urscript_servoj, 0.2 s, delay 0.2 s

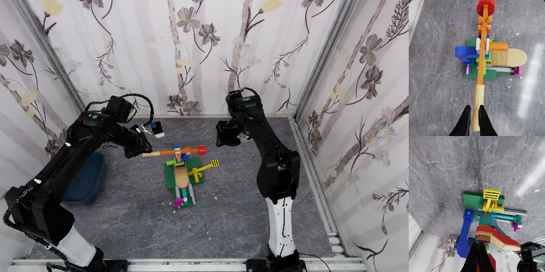R joints 15 124 125 -81 -23 91, 420 -122 188, 4 42 -91, -96 -24 -16, 0. L joints -17 96 99 -69 22 53, 349 137 255, 24 -45 -86, -95 -29 -12, 8. Camera -128 -65 903, 64 0 -77, 0 -100 0
servoj([0.2634, 2.1618, 2.1832, -1.4118, -0.4100, 1.5859]) # right
rq_move(255) # right
servoj([-0.2970, 1.6689, 1.7198, -1.2094, 0.3888, 0.9183]) # left
rq_move(234) # left

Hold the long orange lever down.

servoj([0.3223, 2.2224, 2.0760, -1.3692, -0.3558, 1.6844]) # right
rq_move(235) # left
